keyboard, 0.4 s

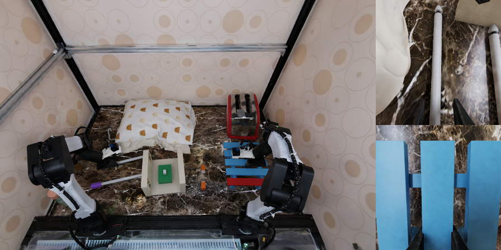R 280 747 398, -29 96 6, 3 -5 100, 32. L -376 832 447, 60 78 18, 31 -2 -95, 36. Camera 866, 0 76 64, 100 0 0

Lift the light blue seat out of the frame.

R> a1 f5 w1 z15
